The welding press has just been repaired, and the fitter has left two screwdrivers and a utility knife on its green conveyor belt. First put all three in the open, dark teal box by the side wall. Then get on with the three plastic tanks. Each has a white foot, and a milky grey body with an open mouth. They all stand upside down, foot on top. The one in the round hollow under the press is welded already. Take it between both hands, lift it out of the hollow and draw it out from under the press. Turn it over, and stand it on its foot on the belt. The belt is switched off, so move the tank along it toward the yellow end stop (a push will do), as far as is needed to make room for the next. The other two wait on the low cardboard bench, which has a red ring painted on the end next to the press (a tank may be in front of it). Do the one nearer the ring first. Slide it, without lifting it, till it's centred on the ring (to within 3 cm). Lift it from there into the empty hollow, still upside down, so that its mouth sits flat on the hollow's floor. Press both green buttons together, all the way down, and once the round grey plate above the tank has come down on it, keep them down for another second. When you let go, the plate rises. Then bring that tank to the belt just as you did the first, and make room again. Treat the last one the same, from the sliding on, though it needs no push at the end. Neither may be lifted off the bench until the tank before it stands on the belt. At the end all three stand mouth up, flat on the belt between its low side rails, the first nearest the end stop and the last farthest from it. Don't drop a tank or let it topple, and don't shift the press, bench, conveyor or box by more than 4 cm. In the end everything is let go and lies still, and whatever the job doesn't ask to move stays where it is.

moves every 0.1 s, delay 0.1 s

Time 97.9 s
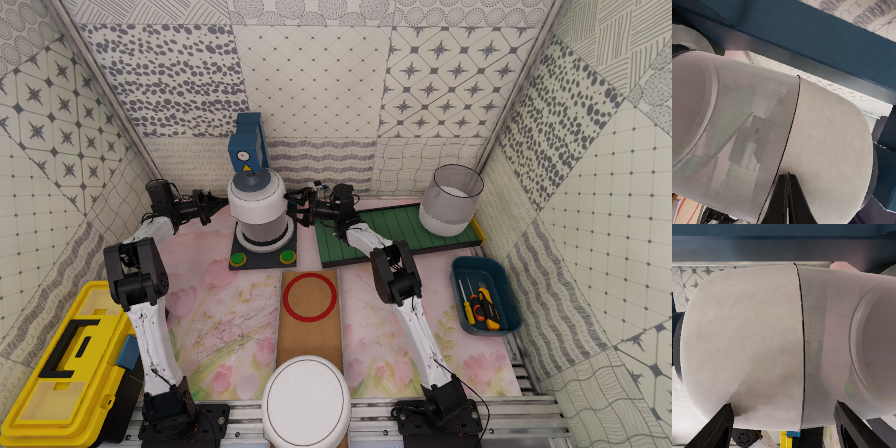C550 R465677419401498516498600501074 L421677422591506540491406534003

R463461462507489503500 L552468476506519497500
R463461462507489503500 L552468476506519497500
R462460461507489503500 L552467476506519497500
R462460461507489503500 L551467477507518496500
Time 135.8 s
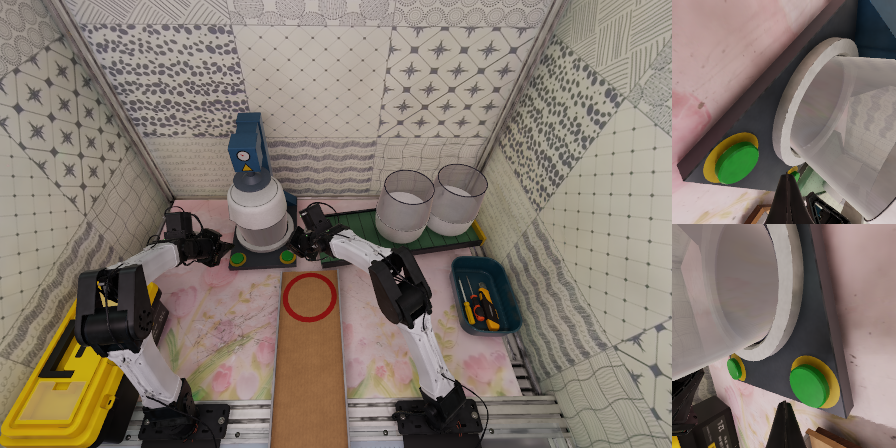C550 R467702394437571531570570486000 L425701394542571556529430565000

R501530496499499493500 L500526485496500504500
R505536496498500495500 L497524490498499502500
R505534497498500496500 L497523495
R508534495497500495500 L496526492497499502500
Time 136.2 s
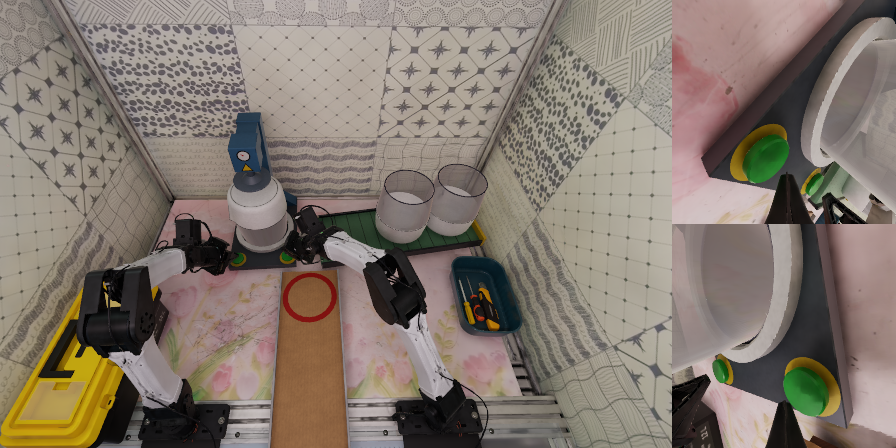C550 R466707393440574531574566487000 L427707390540575553533434568000

R510536492496500494500 L495530488493498503500
R514541487493500491500 L494532482490498503500
R519549482490500488500 L494533478488498504500
R519547482490500488500 L494532478488498503500
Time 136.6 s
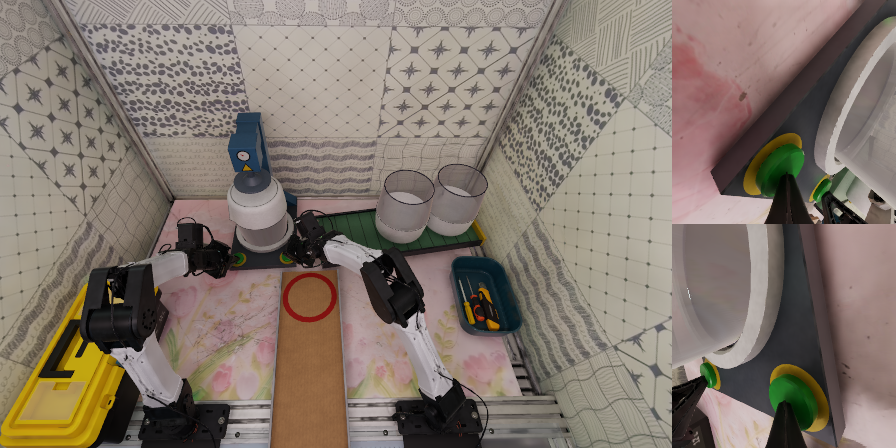C550 R466711393440574531575565487000 L427711389540575553533435568000

R519545482490500488500 L494530478489498503500
R519542482490500488500 L494529478489498503500
R519540482490500489500 L494528478489498503500
R519540482490500489500 L494527478489498503500
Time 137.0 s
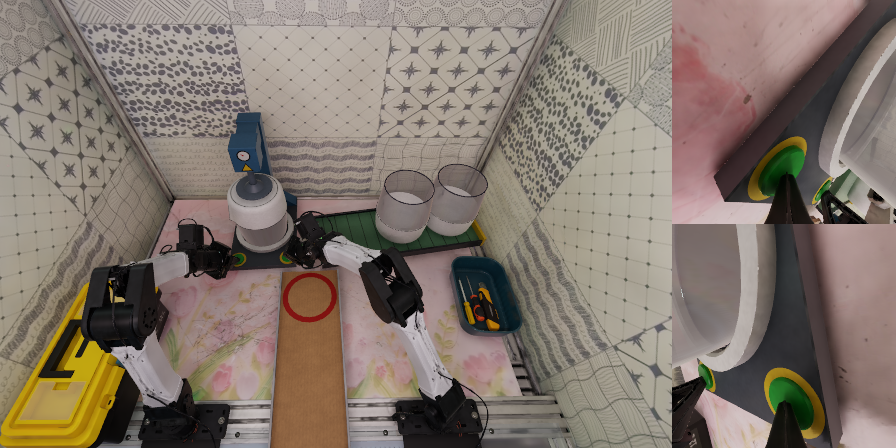C550 R466712393441574530575565487000 L427712389539575552533435569000

R519540482490500489500 L494526478489498503500
R518537483491500489500 L495524480490498503500
R518537483491500489500 L496522481490499503500
R518537483491500489500 L496522481490499503500
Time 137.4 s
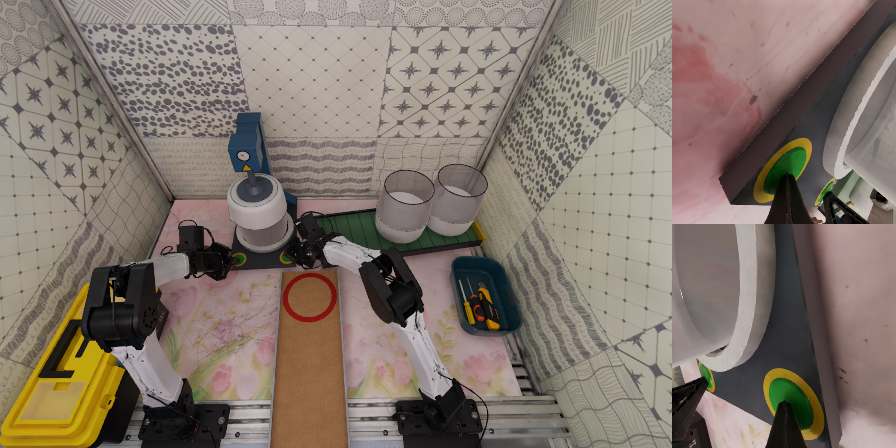C550 R466713393440574531575565487000 L427713389539576552533435569000

R518537483491501489500 L496522481490499503500
R518537483491501489500 L496522481490498502500
R518537483491501489500 L496522481490498502500
R518537483491501489500 L496522481490498502500
R518537483491501489500 L496522481490498502500
R518537483491501489500 L496522481490498502500
R518537483491501489500 L496522481489498502500
R518537483491501489500 L496522481489498502500
R518537483491501489500 L496521481489498502500
R518537483491501489500 L496522481489498502500
R518537483491501489500 L496522481489498502500
R518537483491501489500 L496521481489498502500
R510512492496500494500 L497503492496499501500
R502487501501500499500 L499484502502500500500
R492459505504500518500 L505460505508503485500
R483432508507499536500 L511436507515506469500
R493410509508497551530 L502419517521510457514
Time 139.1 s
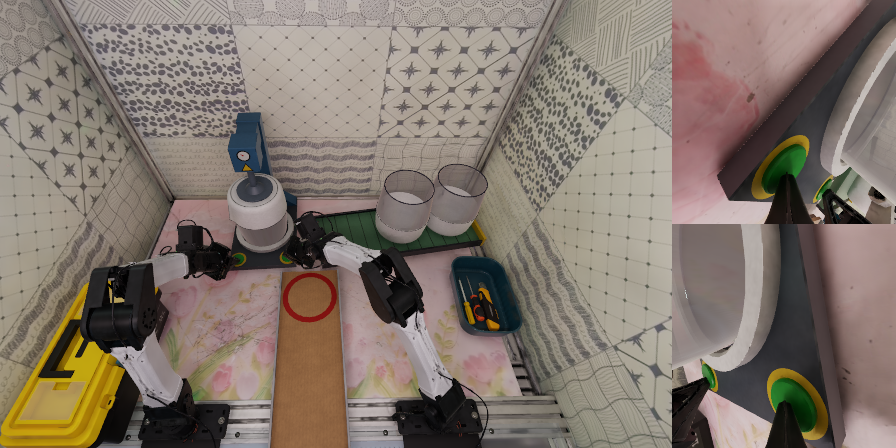C550 R465712392437572531572568487000 L427711389543573553530433568000

R505388514509494560530 L492406528528513451506
R515388526510492558540 L483413541529519454500
R520398534511489552540 L479424548528524459500
R510424536511485541535 L489445548523528469500
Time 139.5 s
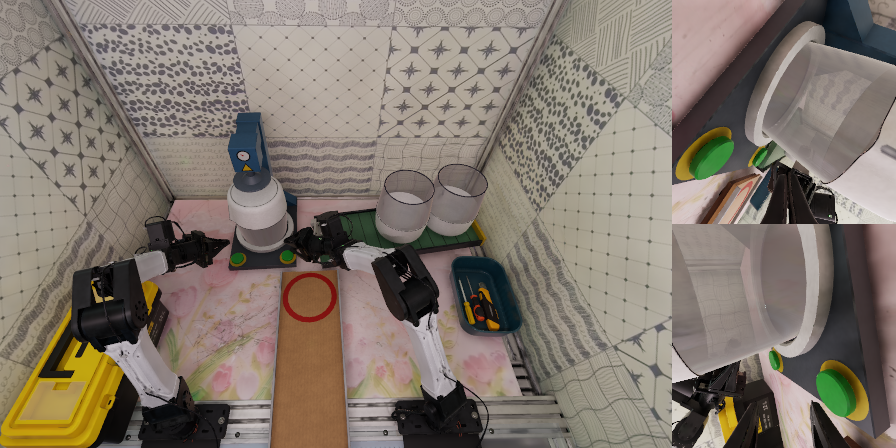C550 R469696398412536531533593485049 L420694398569539561500415553003

R501456536509482531516 L498458541519529476500
R493482534506483521500 L506466535516525484500
R493493531505486514500 L508472530514521489500
R493487524506491509500 L511477522511514494500
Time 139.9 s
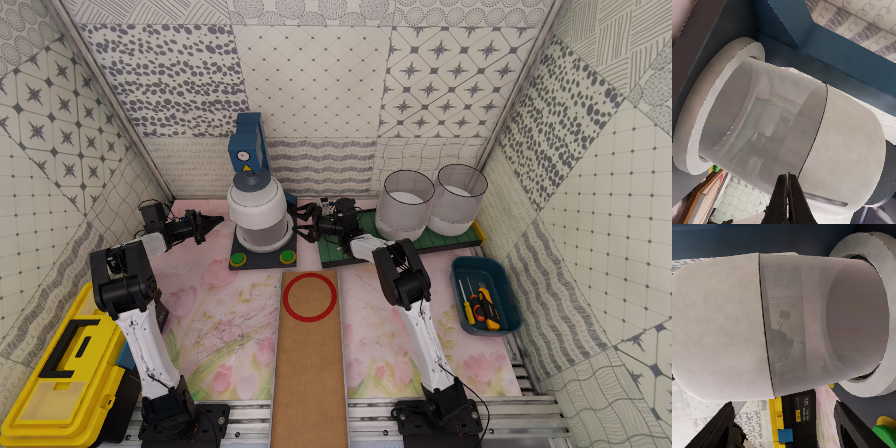C550 R469688413403507522505600492074 L414689415585513551489410541003

R496478522508497505500 L512480518510508498500
R500476513507499503500 L510482509508505499500
R502479507505499502500 L505481505508504499500
R504487504503499501500 L502481503508504500500
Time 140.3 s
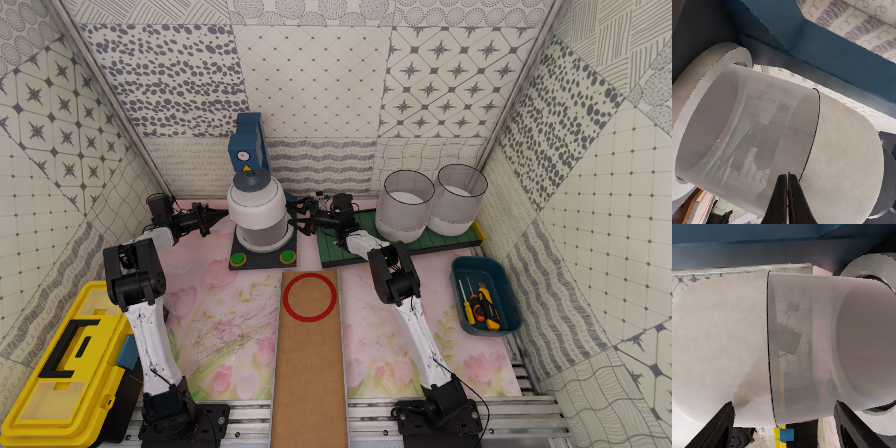C550 R466687419402501519500600496074 L417689421589509546489409539003

R504491503 L500482502507503500500
R504492503 L500482501507503500500
R504491502 L501484499507503500500
R504491502 L501485500506503500500
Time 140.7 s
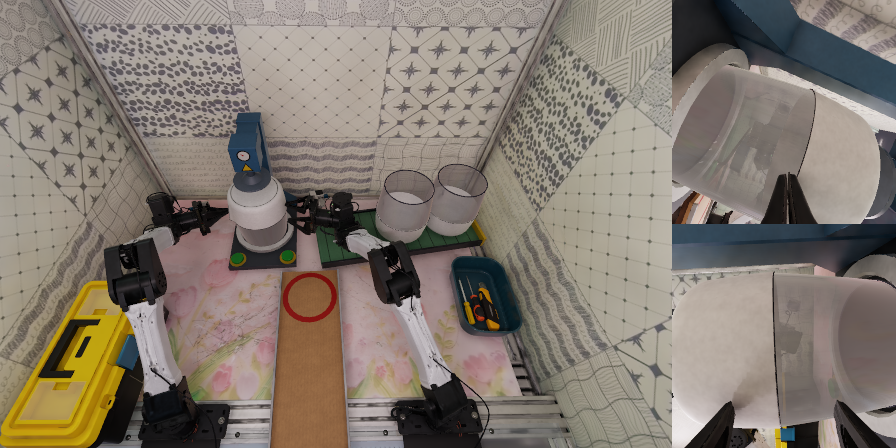C550 R466686419402500518500600496074 L417687421589508545489408538003

R504493502 L500487500505503500500
R502494501 L500490500503502500500
R500496500 L500496499
R499497499 L501501498
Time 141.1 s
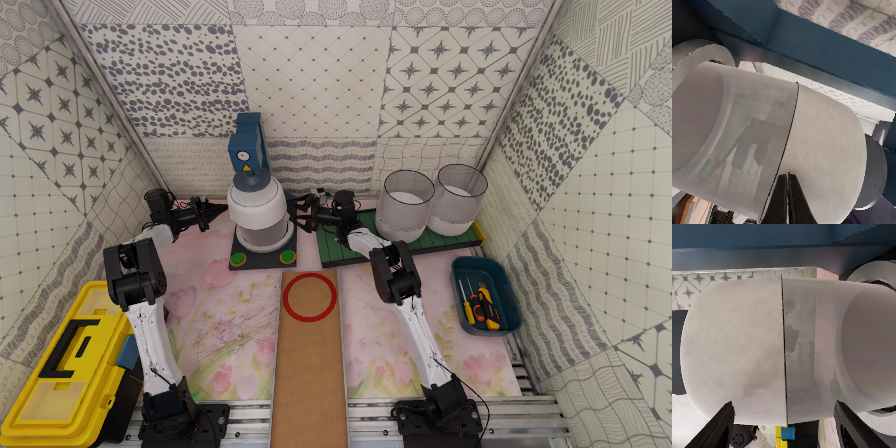C550 R467685420402500518499600497074 L418684422590505543490406533003

R499497499 L500502499
R499497499 L500502499
R499498499 L500502499
R499498499 L500502499
R499498499 L500502499
R499498500 L500502499
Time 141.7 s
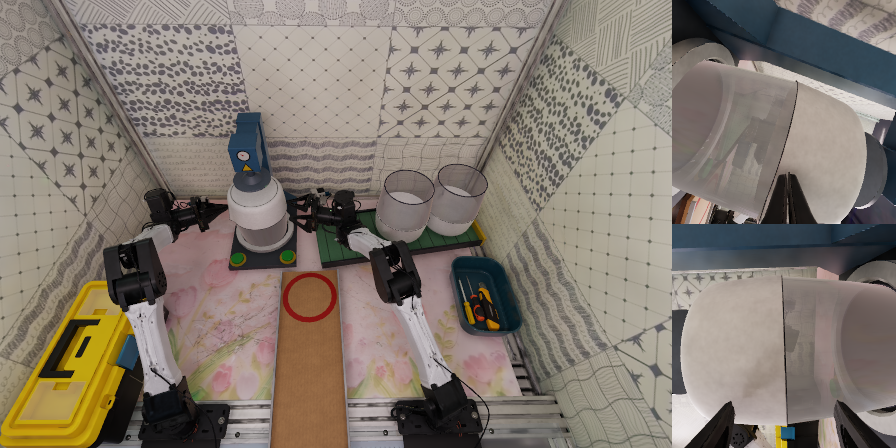C550 R467685420402500518499600497074 L418683421590505543490406533003

R499498500 L500502499
R499498499
R499498500
R500498500
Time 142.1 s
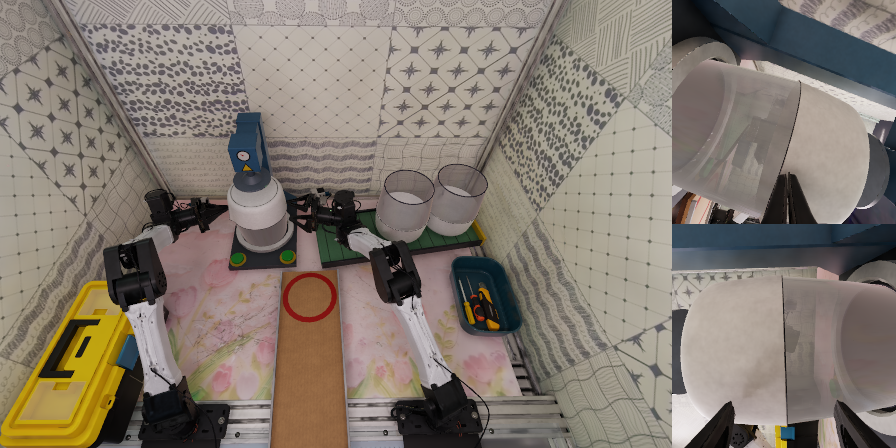C550 R467685420402500518499600498074 L418684421590506543490407534003

hold
R500498500
R500498500
hold
R497498498 L503499500
R494498496 L506499500501501500500
R492498495500499501500 L508498501
R491498493 L510495502
R488498491501496501500 L513495500501504500500
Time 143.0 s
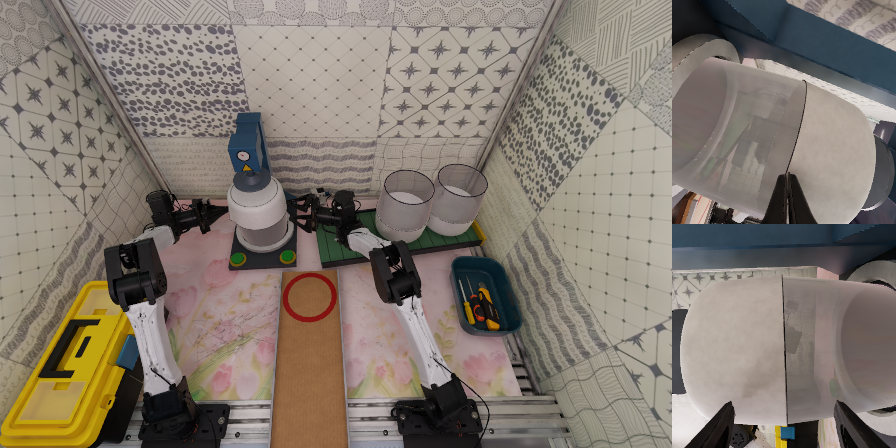C550 R467685419402500518499600498074 L419685421590506542489407535003

R487499490500495500500 L513495499501506500500
R482499485500494500500 L520494495501508499500
R477503481499493500500 L529493492501512497500
R471503476499492500500 L538492488501515496500
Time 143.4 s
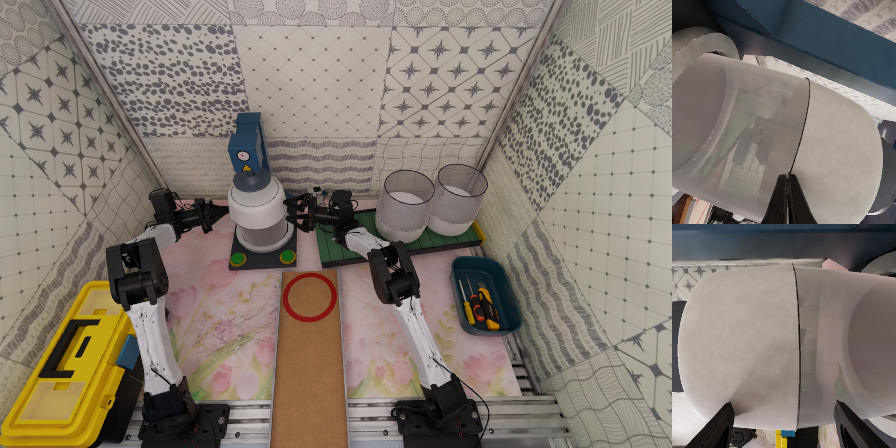C550 R465683418401499516499600499074 L420685421591506541490407536003

R464501470500490500500 L547489484502518495500
R463491468502489501500 L550483484503519495500
R461481466504489502500 L552478484504519496500
R462471465506489503500 L551468484506519496500
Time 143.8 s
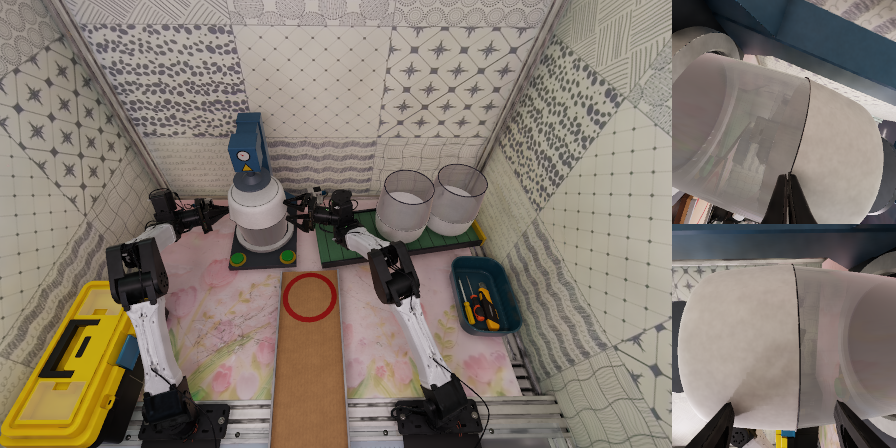C550 R465683418401499516499600499074 L420685421591506541490407536003

R462460465507489504500 L551458484507519496500
R462456464507489504500 L551455483507519496500
R462452464507489504500 L551452483507519496500
R462450463507489504500 L552449482507519496500
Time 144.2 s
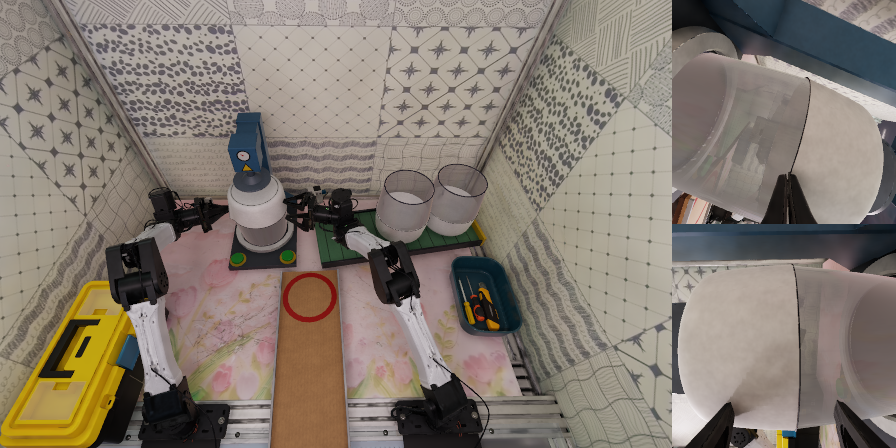C550 R465682418401499516499600499074 L420684421591506541490407536003

R463447463508489504500 L552445481508519497500
R463446462509489504500 L552444481509519497500
R463447462509489505500 L552446481510519497500
R463453462509489504500 L552452481509519497500
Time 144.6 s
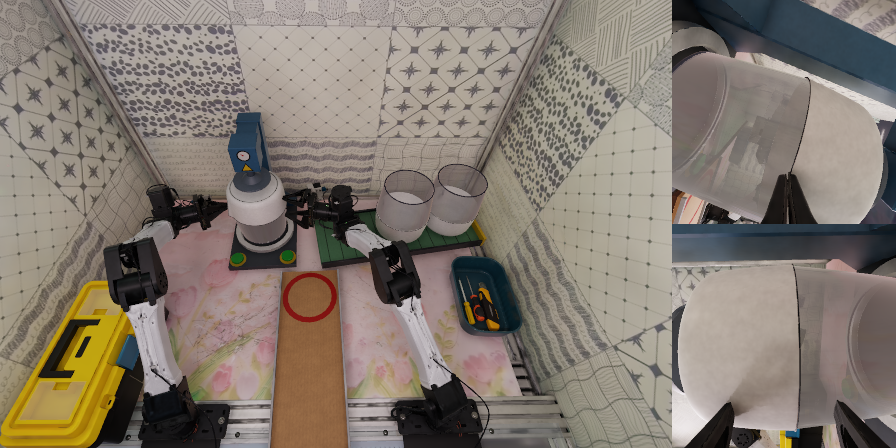C550 R465678419401499516499600499074 L420680421591506541490407536003

R463459462508489504500 L552458481508519497500
R463461462507489504500 L552461481508519497500
R462461462508489504500 L552461481508519497500
R462461462508489504500 L552461481508519497500
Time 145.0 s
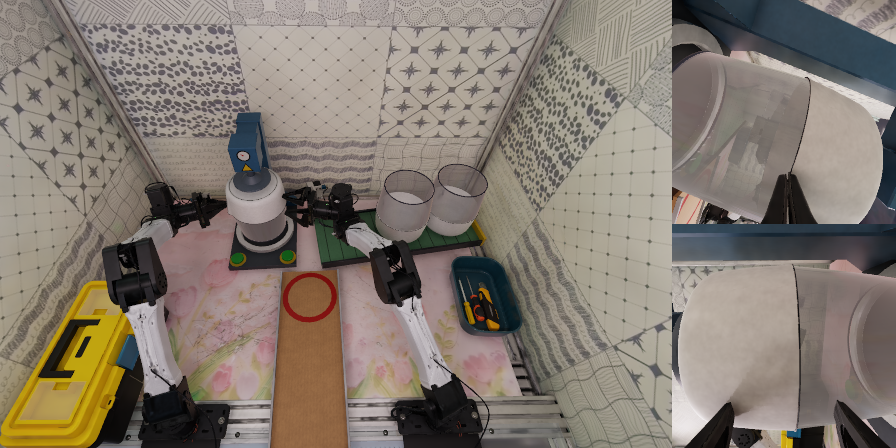C550 R465676419401498516498600500074 L420679421591506541490407535003

R462462462508489504500 L552461481508519497500
R462462462508489504500 L552461481508519497500
R463462462508489504500 L552461481508519497500
R469460457510489505500 L556464476509520497500
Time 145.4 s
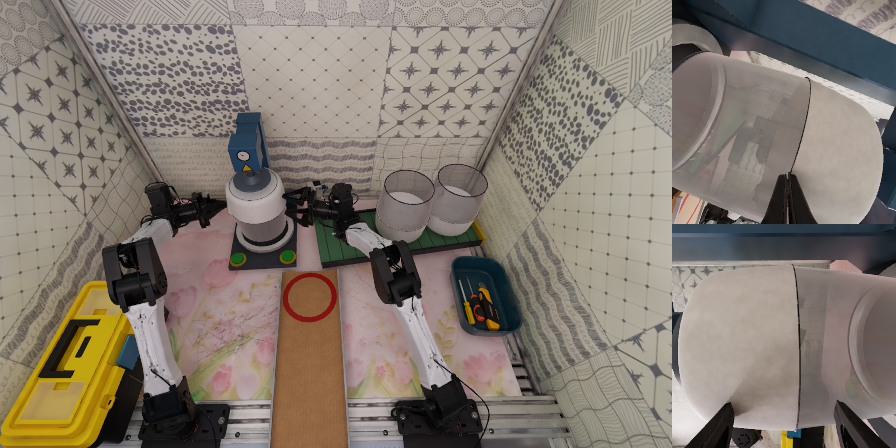C550 R465676419401498516498600500074 L420679421591506541490407535003

R475459452513488506500 L560466471510520497500
R483459441513487506500 L565466460511520498500
R489458435514487506500 L569465452512519498500
R496459428514487506500 L572465444512518498500
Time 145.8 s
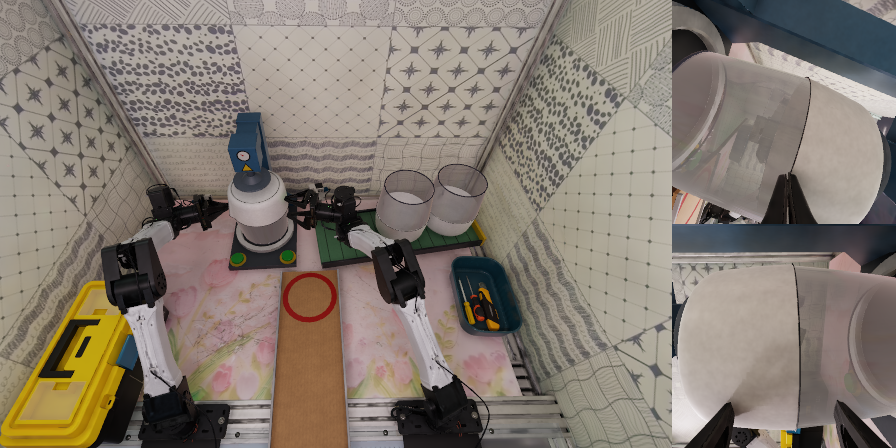C550 R467677415401498516498600500074 L423679417591506540491407536003

R500460426514487506500 L573465441513518498500
R502462425512487506500 L573467440512518498500
R503466426511487505500 L572469440511517498500
R501470430510487504500 L569472444510517498500
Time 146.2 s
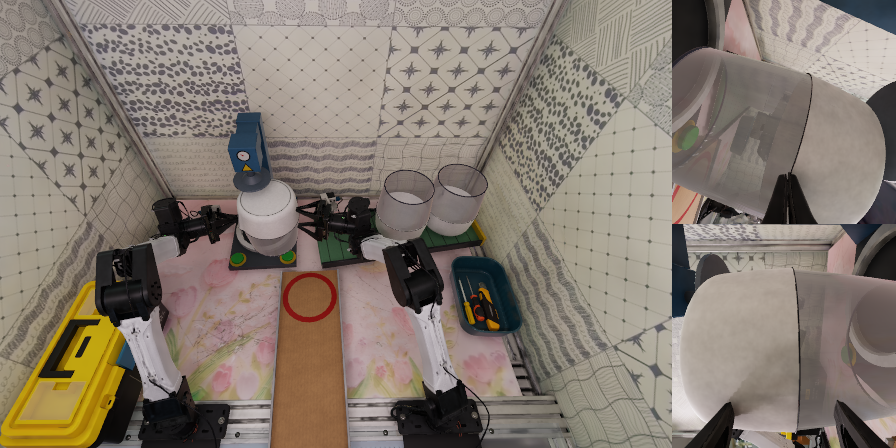C550 R478675403401498516498600501074 L434678404592506539491407535003

R500473434509486503500 L566474447509517498500
R496473441513486503500 L562474454512517499500
R494474444517485502500 L559474457515516500500
R493473446522485501500 L557471460521516502500
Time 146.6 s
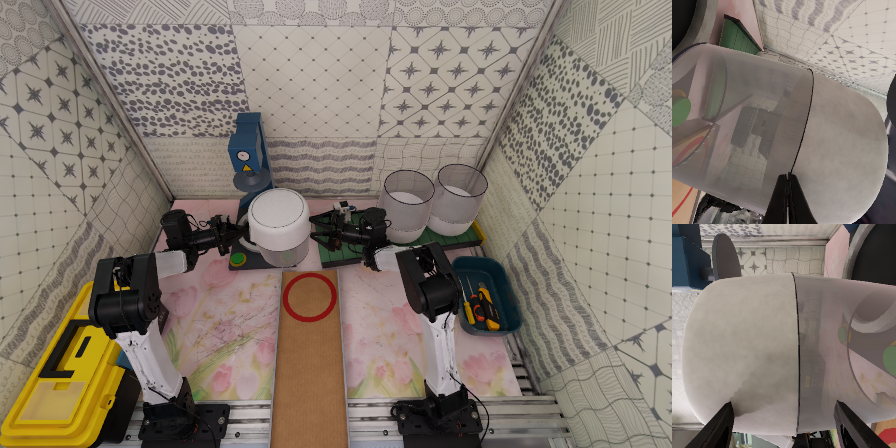C550 R488675394402498518499600501074 L444677393593505537492406534003

R493472445525484499500 L556468461526516503500
R493471446530484498500 L555464463532516504500
R492473447533483497500 L554462465537516505500
R491478450538483495500 L553463468543515507500
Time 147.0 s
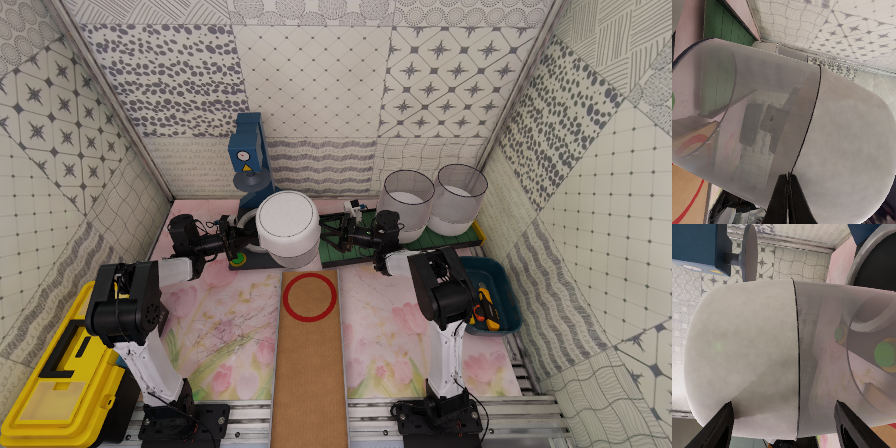C550 R495670389402498519501598519074 L451674387593505535498402520003

R491483454540483494500 L553464470546515508500
R491489458543484492500 L554466473551515508500
R490496461544485491500 L555467475554516508505
R490503463544485490500 L555474476554517508505
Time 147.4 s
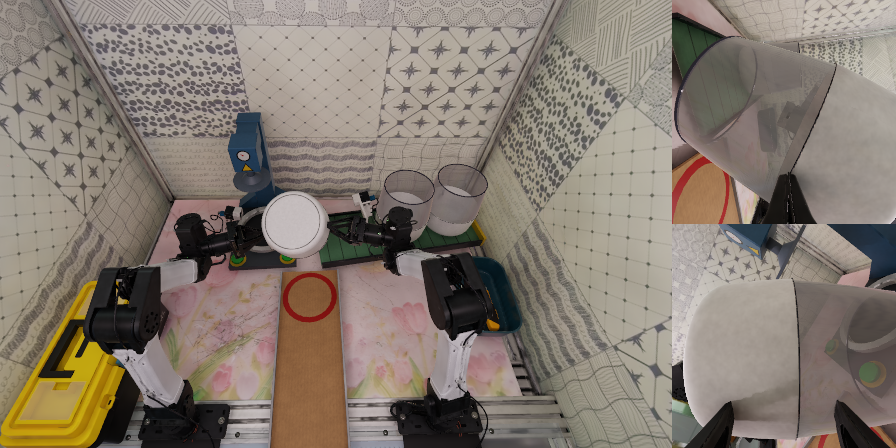C550 R501664386401498517507584555074 L458671385593505535510401488002

R490510466542486490500 L555478477554518508500
R489514469540487489500 L556476477556518508500
R490517472539489489500 L556474477557519507500
R490516475539491488500 L556471477558520507500
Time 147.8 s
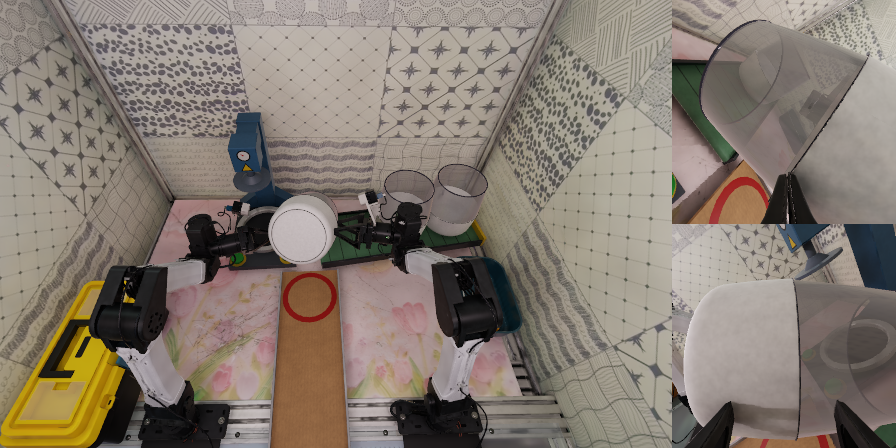C550 R506662384401501514512549586074 L464673386593507536524415454003

R490514479539492488500 L555466476560521506500
R491516483539495488500 L556464474561522506500
R492518488538497487500 L556465472562523505500
R494519490538498487500 L557466471562524505500
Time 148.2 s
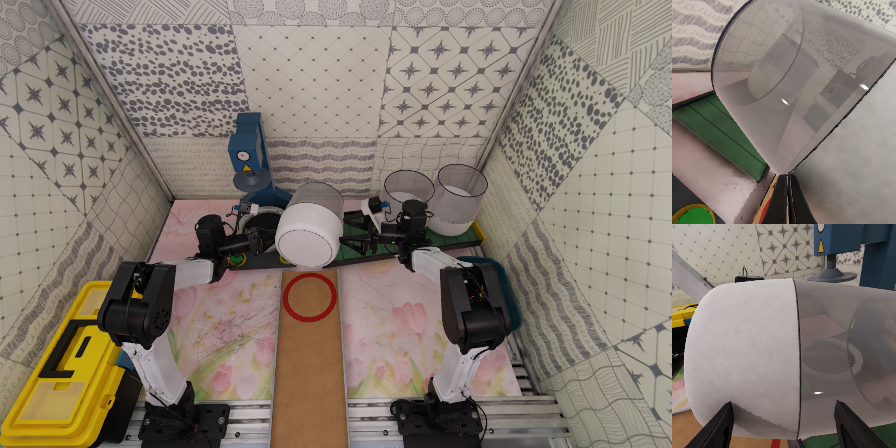C550 R510662382401505513513507599074 L468676388592509538536441427003

R495519492538500487500 L559467468562525504500
R497518496539502487500 L560468467562526504500
R498517500540505487500 L561468466562527504500
R499513507542508487500 L562470467561528504500
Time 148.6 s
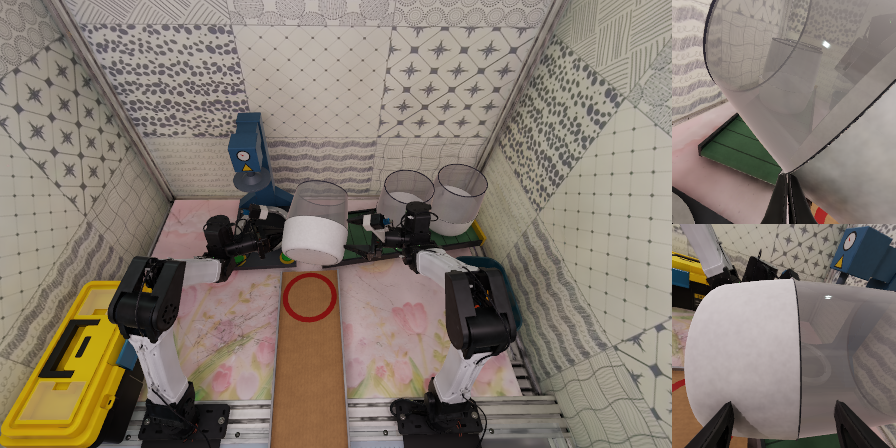C550 R513664380401508515511467594074 L472678391591508540541480411003

R499509512544510487500 L564472468561529504500
R500508519545513486500 L565475469560529504500
R501507524546515486500 L567478468559530504500
R502507528546517486500 L569481465557532504500
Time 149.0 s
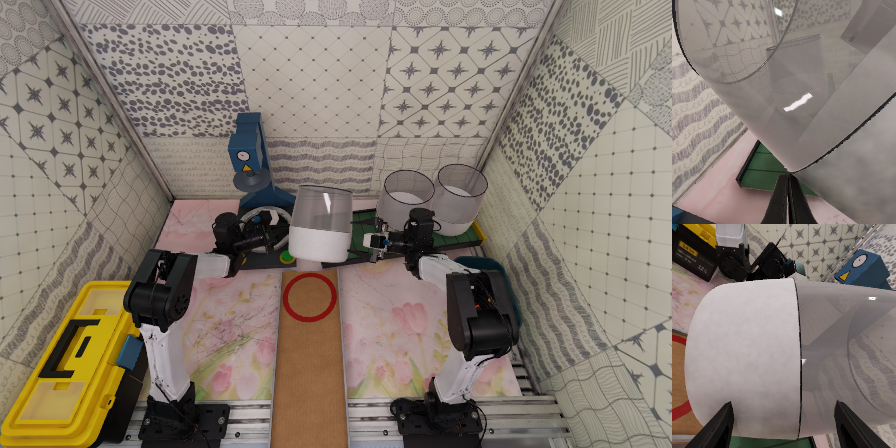C550 R516668381403510522510433574074 L476680398591504542539524411003

R504505532547519487500 L571485463556533504500
R505503534547521487500 L572490460554534504500
R506499535548522488500 L573495456551536505500
R503495533546521489500 L575498454547536505500
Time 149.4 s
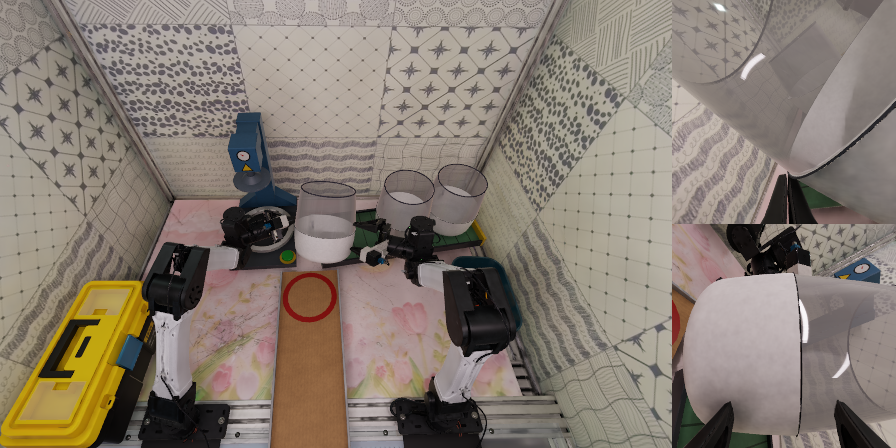C550 R518674385407509536508410544074 L479680407591498541533565431003

R499489529545518491500 L575500454543536505500
R495487524540514493500 L576504452536537504500
R490486519535511494500 L576508451530537504500
R487483515529508496500 L576510449523537504500
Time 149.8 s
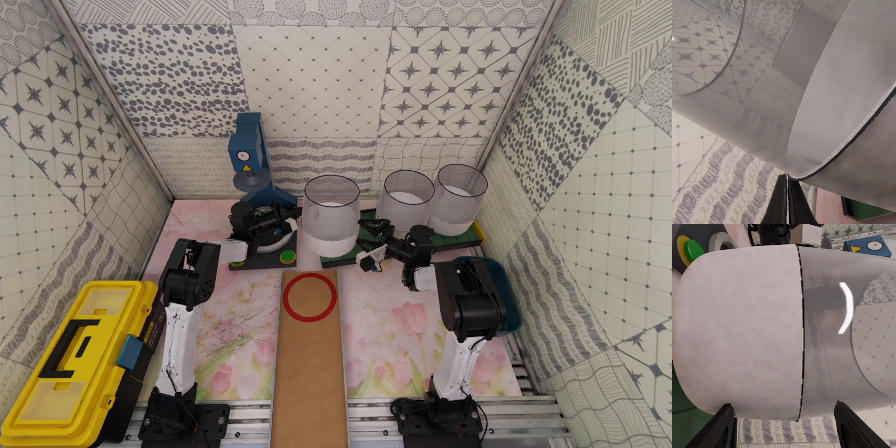C550 R523679395417506556502401513074 L483680416592493540525588459003

R484480513526505498500 L576511448518537503500
R480480510520501499500 L574511448512537503500
R477480508517499501500 L573512448508536502500
R473479505513496502500 L571511447504535502500
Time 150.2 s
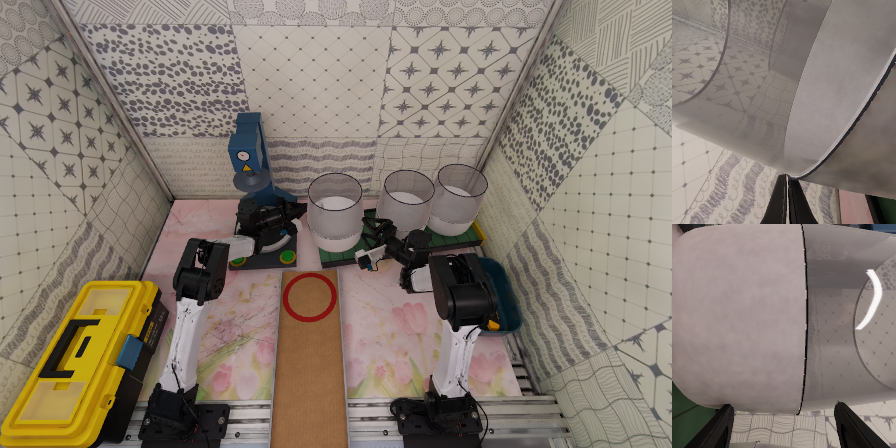C550 R527683402426502567497400500074 L486683422593490535521594473004

R471479501511494503500 L571509446501534502500
R468478496510491503500 L569508444500533502500
R465478492509488503500 L568507442500532502500
R463477490509487503500 L566506440501531503500
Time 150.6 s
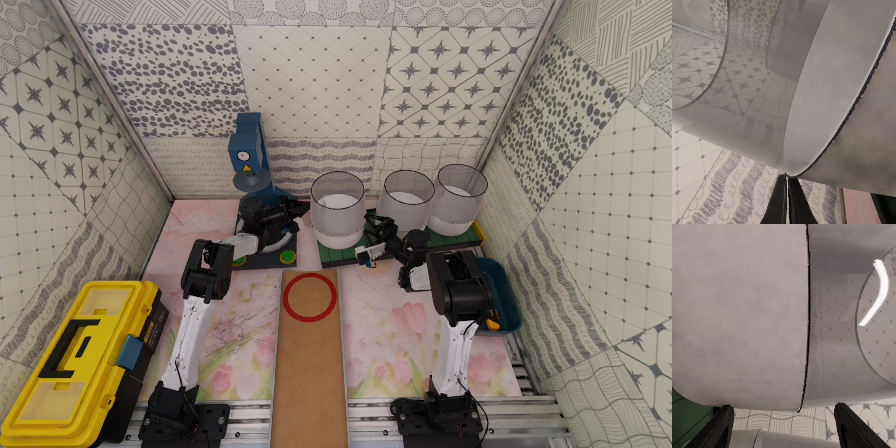C550 R529684407431501573496400498074 L488684425594488532520594474004

R463477488509486503500 L565506438501531503500
R462476487509486503500 L565505438501531503500
R462476487509486503500 L565505438501531503500
R462476487509486503500 L565505438501530503500
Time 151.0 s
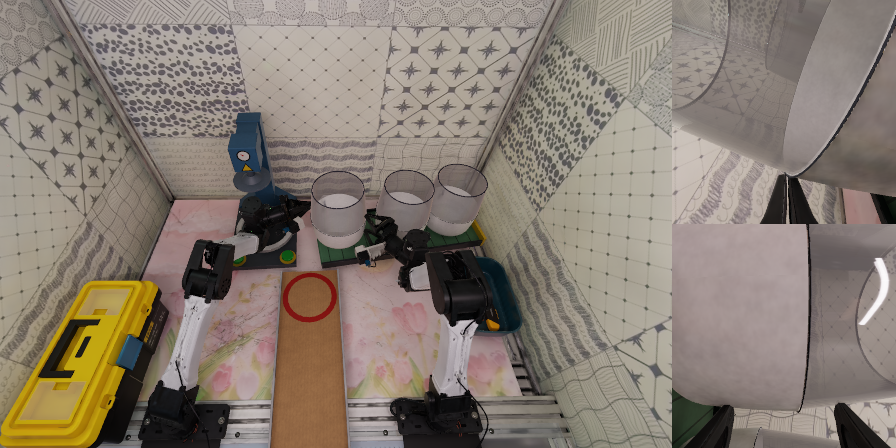C550 R529684407432501573496400498074 L488684426594488532520594474004

R462476487509485503500 L565505437501530503500
R461476486509485503500 L565505438501530503500
R461476486509485503500 L565505438501530503500
R463478486509485503500 L565509438501530504500
R464480485509485503500 L566514438501530505500
R466486484509484504500 L566520437500530506500
R467490483508483504500 L567524437498531506500
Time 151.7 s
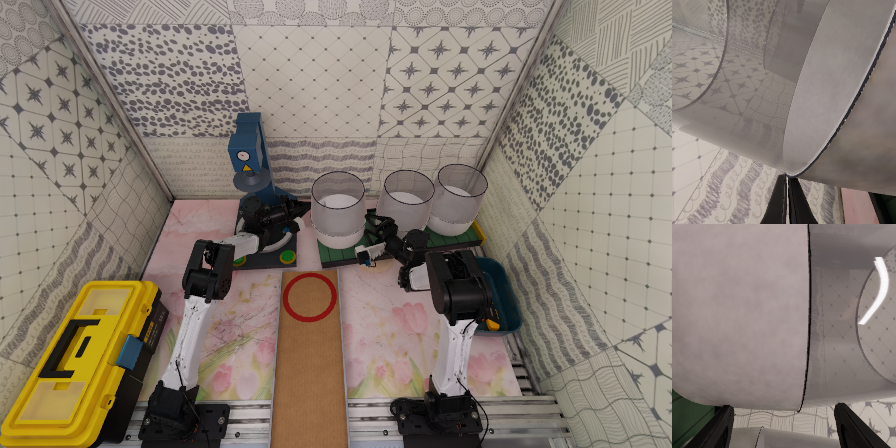C550 R529685407432502574496400498074 L488685426594489531519595474004

R467493482507483505500 L567526436497531506500
R464494481506482505500 L566527437496530506500
R461495479506481504500 L563526438497529505500
R459495478506481504500 L561526439496529505500
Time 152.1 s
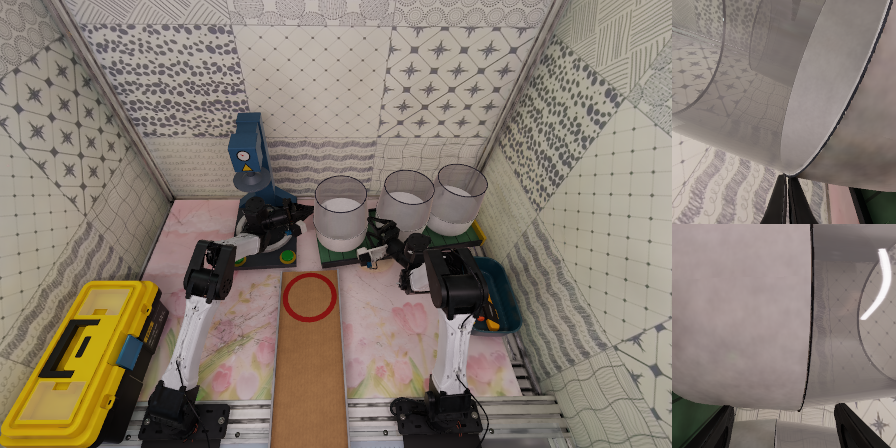C550 R532690408434502575497400500074 L490690425595494530515595471004

R459496478504481503500 L561527438495529504500
R458499478503481503500 L560528438494529504500
R458498477502481503500 L560525438494529503500
R458500477501481503500 L560526438493529503500
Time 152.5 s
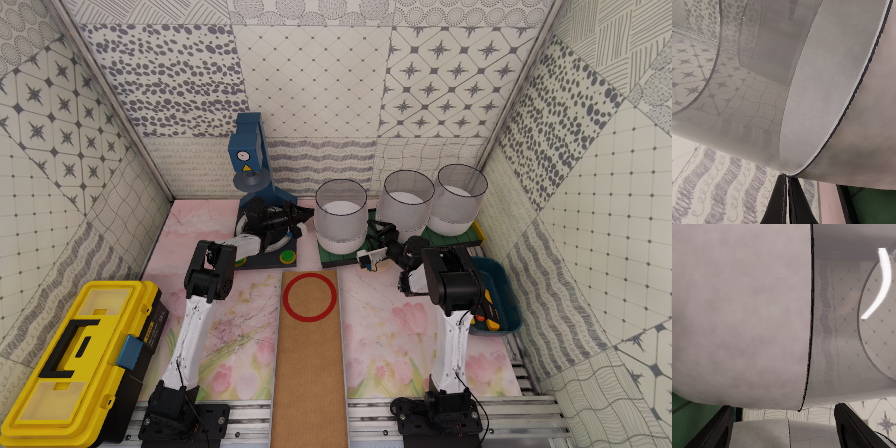C550 R532693408434502575497400500074 L490693425596496529513595470004

R458499477500481503500 L560526438492528503500
R458499477500481503500 L560526438492528502500
R458499477500481503500 L559526438492528502500
R458499477500481503500 L559526438492528502500
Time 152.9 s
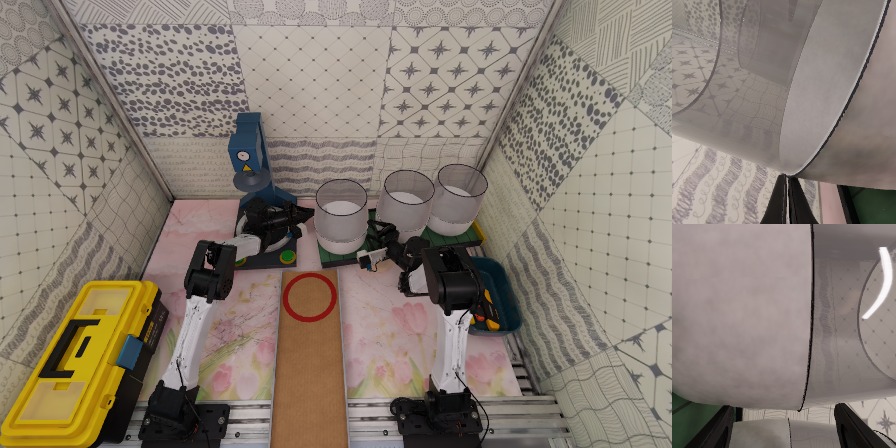C550 R532693408434501575498400500074 L490693425596496529513595471004

R458499477500481503500 L559526438492528503500
R458499477500481503500 L559526438492528503500
R458499477500481502500 L559526438492528503500
R458499477500481502500 L559526438492528502500
R467505481498485502500 L547528452491522502500
R477511485496489502500 L534530466490516502500
R487512489495493502500 L519530481490509502500
R497513493495497502500 L504529495490502502500
R504503487494498502500 L494512495492501501500
R511492481494498502500 L484495496493500500500
R511488472494497502500 L479484491497501499511
R511482469496496502500 L477470487501502498511
R514484463496497502500 L468467485502502498525
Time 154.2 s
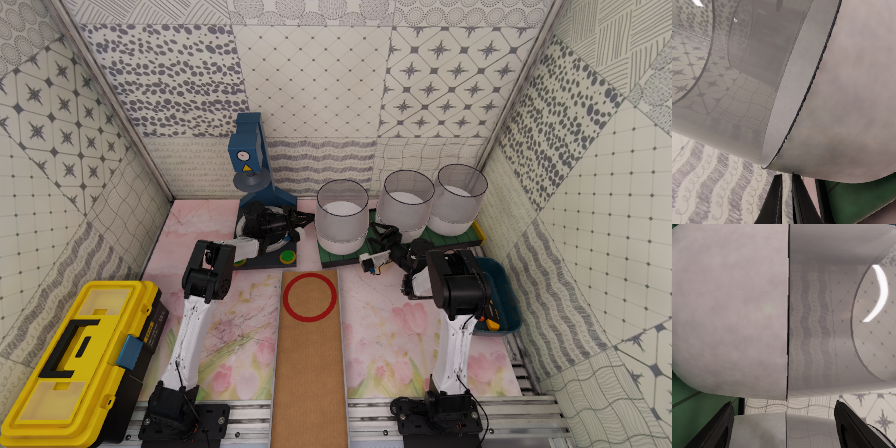C550 R534690403432502574498400501074 L488696421596499528511593465011

R515489457494497502500 L464466483503501498520
R516490460494499502506 L466469485502500498522
R515488467496501502506 L470473489501498499512
R509495479496501502500 L482478494501499499507
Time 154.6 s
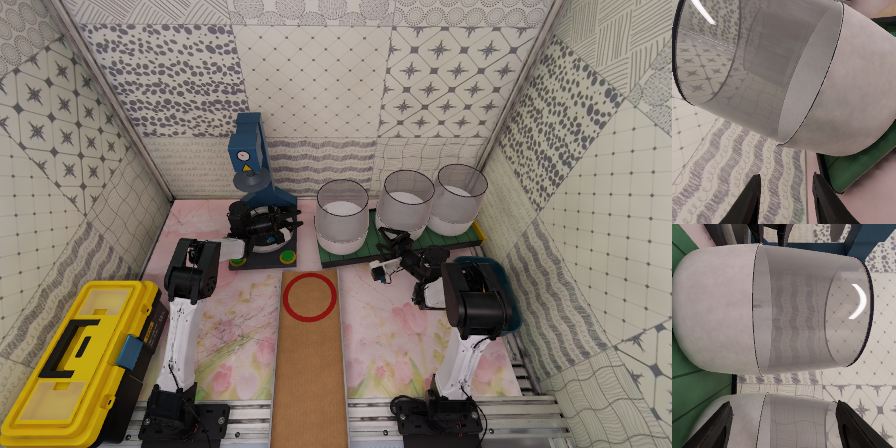C550 R539683392432502573498400501078 L477691416596499528511593464042

R504504487494500502500 L492483497
R502509493493500502500 L498487499
R502510494493500502500 L499489499
R502509495494500502500 L499489500
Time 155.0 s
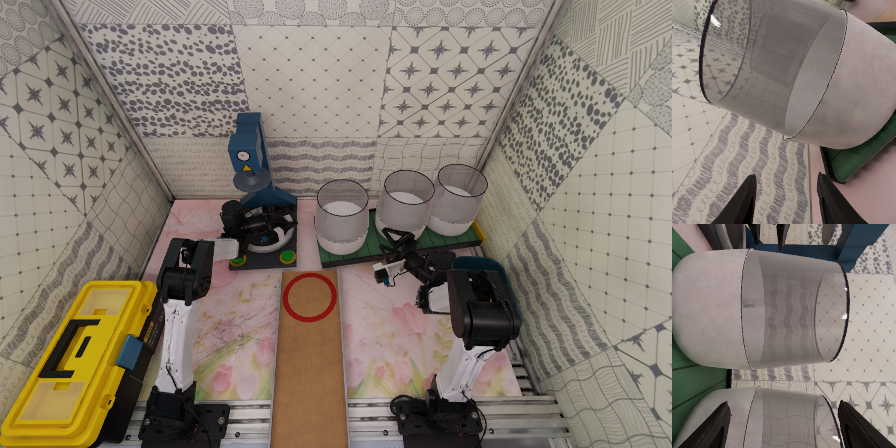C550 R540681390432501573498400500080 L474689415596499529512593465045

R502508495495500502500 L499489500
R502506496495500502500 L499489500
R501503497497500501500 L499490500
R501501498 L499493500
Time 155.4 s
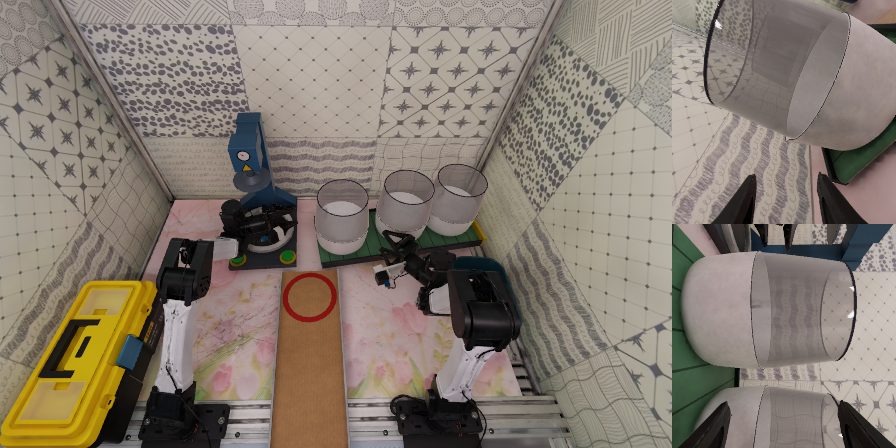C550 R541682389432504573498400504080 L474687415596499529512593465045

L499497500
hold
L499502501
L499502501
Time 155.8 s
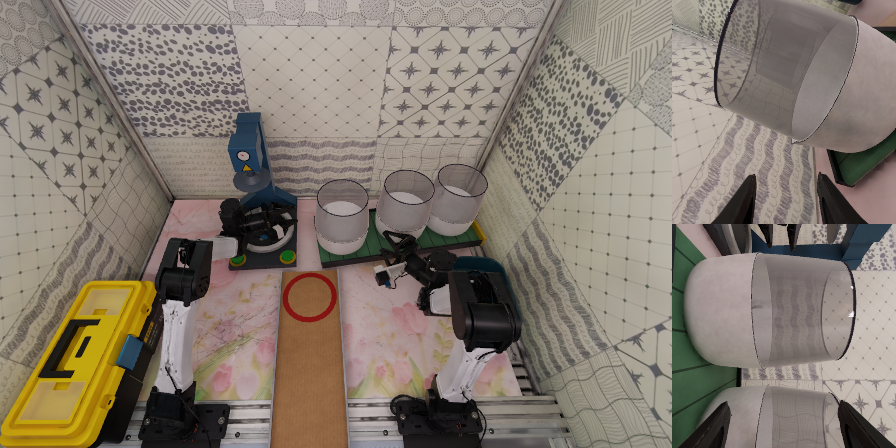C550 R541682388432504573499400505080 L474685415596498528512593465045

L499502501
L499502501
hold
hold
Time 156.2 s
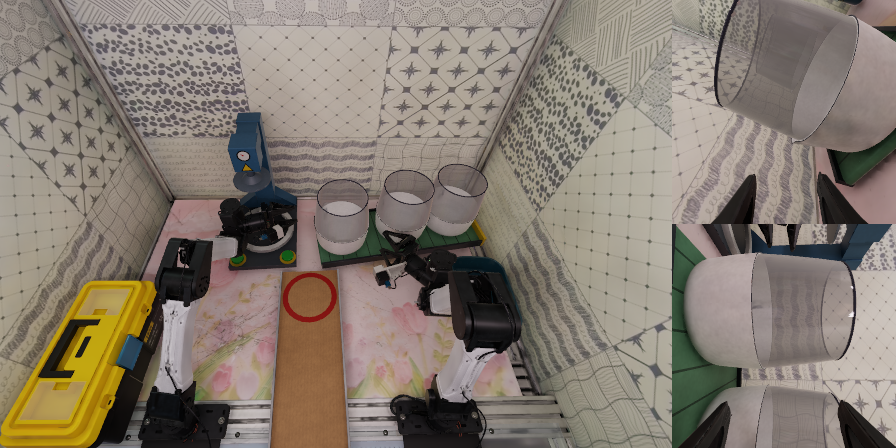C550 R541682388432504573499400505080 L474685415596498529512593465045

hold
hold
hold
hold
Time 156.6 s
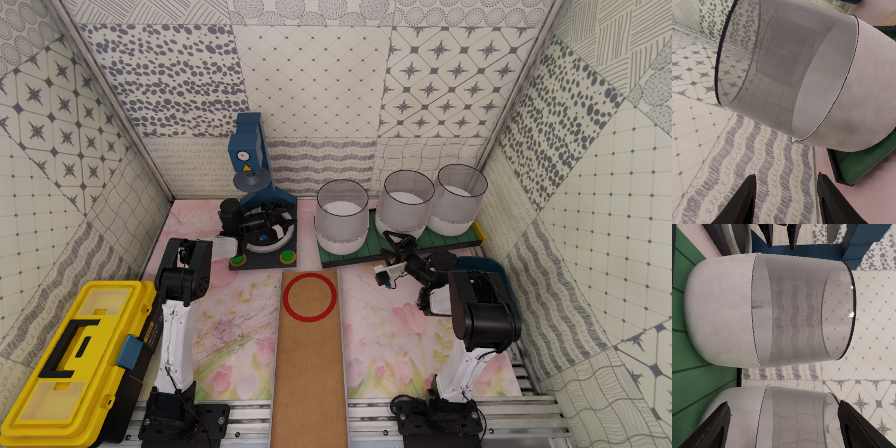C550 R541683388432504573499400505080 L474685415596498529512593465045

hold
hold
hold
hold
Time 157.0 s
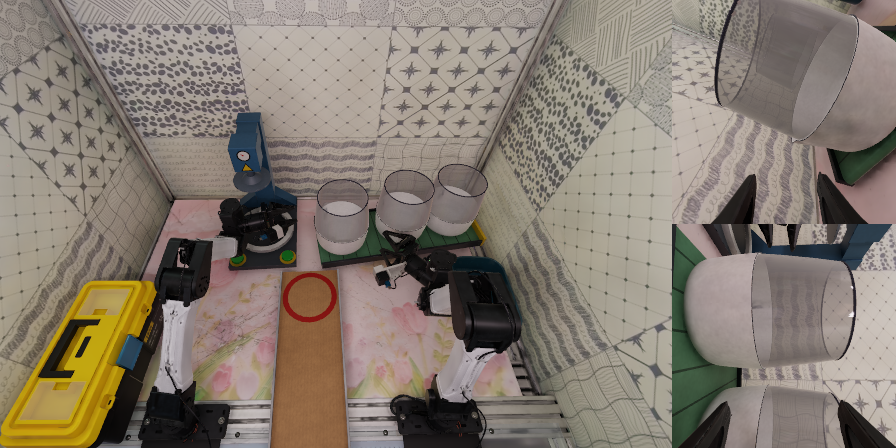C550 R541683388432504573499400505080 L474685415596498529512593465045

done
